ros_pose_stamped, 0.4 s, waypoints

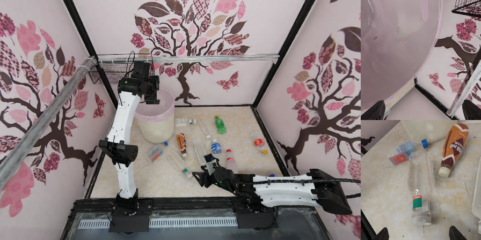R 142 -39 120, 55 67 -49, 59 -73 -34, 65. L 473 168 386, 69 -28 -66, 68 -3 73, 86. Camera -153 53 868, 66 0 -75, -2 -100 -1
right_pose: {position: {x: 0.1418, y: -0.0394, z: 0.1202}, orientation: {x: -0.838, y: -0.206, z: -0.405, w: 0.302}}
right_gripper: {position: 0.0648}
left_pose: {position: {x: 0.4726, y: 0.1677, z: 0.3860}, orientation: {x: 0.692, y: 0.593, z: 0.187, w: 0.366}}
left_gripper: {position: 0.0855}

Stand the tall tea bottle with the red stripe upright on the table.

right_pose: {position: {x: 0.1477, y: -0.0341, z: 0.1146}, orientation: {x: -0.836, y: -0.197, z: -0.413, w: 0.304}}
right_gripper: {position: 0.0647}
left_pose: {position: {x: 0.4730, y: 0.1677, z: 0.3984}, orientation: {x: 0.682, y: 0.590, z: 0.198, w: 0.384}}
left_gripper: {position: 0.0864}
